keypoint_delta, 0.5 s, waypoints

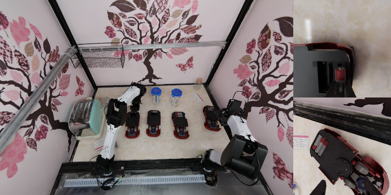R 494 730 436, 26 82 50, 36 40 -84, 54. L -127 783 531, -27 96 -10, -2 10 99, 13. Camera 860, -2 76 65, 100 3 0

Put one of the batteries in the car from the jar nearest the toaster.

R499500500500499503504501496 L497501499501499490501502516
